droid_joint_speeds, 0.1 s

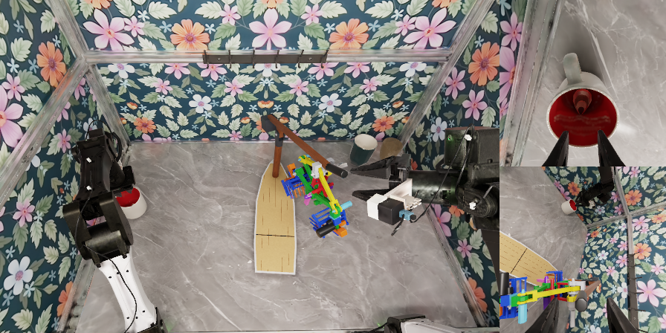R joints 7 70 104 -75 -50 -100, 225 -148 435, 39 81 -44, 53 19 83, 46. L joints 22 125 115 -71 1 0, 428 471 115, 14 5 -99, 36 -93 0, 30. Camera -107 72 900, 63 -1 -78, -1 -100 0

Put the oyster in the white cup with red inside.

[0.00, 0.00, 0.00, 0.00, 0.00, 0.00, 0.51, 0.01, -0.38, -0.39, -0.01, 0.01, 0.02, 0.58]
